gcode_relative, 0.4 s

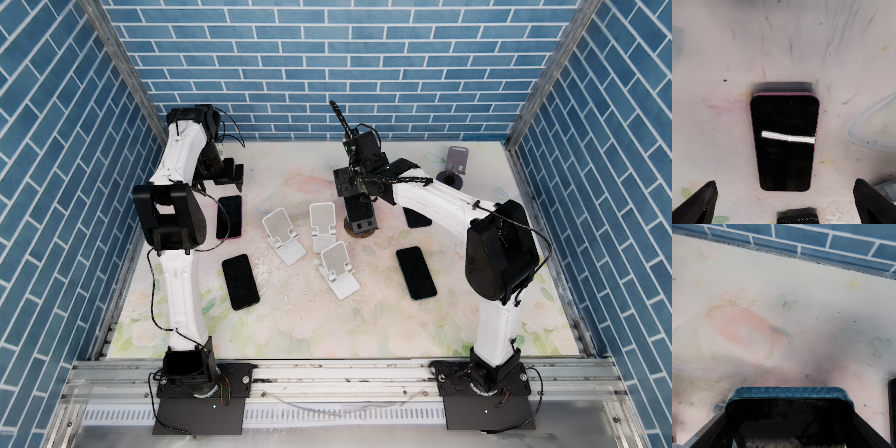R 462 -29 158, 67 21 -72, 30 -95 0, 71. L 474 329 94, 1 1 -100, 13 -99 0, 93. Camera -132 21 854, 54 -1 -84, -1 -100 0

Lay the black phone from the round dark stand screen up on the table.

T1 G91 G1 X-0.9 Y-0.6 Z-2.6 A-0.2 B0.3 C0.0 S46.5
T2 G91 G1 X0.0 Y0.0 Z0.0 A0.0 B0.0 C0.0 S93.0
